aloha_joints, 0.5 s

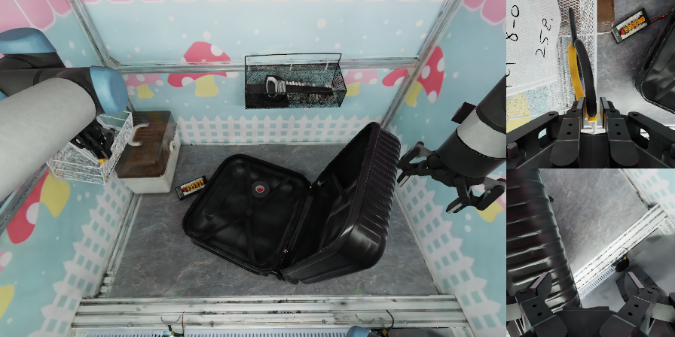R joints -204 -117 115 -89 -90 18, 330 -297 479, 2 0 -100, -67 -74 -1, 85. L joints -178 -82 97 -104 -89 4, 528 455 405, -1 1 -100, -4 -100 -1, 18. Camera 82 46 880, 63 -1 -78, -2 -100 -1
[-3.106, -1.435, 1.689, -1.815, -1.562, 0.078, 0.21, -3.554, -2.040, 2.005, -1.549, -1.564, 0.318, 1.00]

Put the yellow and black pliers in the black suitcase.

[-3.099, -1.438, 1.677, -1.807, -1.569, 0.085, 0.00, -3.554, -2.040, 2.005, -1.549, -1.564, 0.318, 1.00]
